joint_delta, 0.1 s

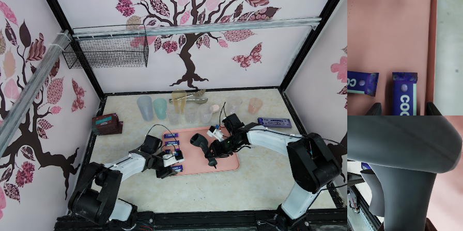R joints 28 103 61 -33 -42 14, 262 -40 73, -13 69 -71, 27 -67 -69, 34. L joints -22 83 31 -16 34 51, 220 128 33, 11 -62 -78, -98 -20 2, 46. Camera -120 76 886, 60 5 -79, 2 -100 -5

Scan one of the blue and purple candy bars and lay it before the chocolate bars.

R500500500500500500466 L500501500500500500469
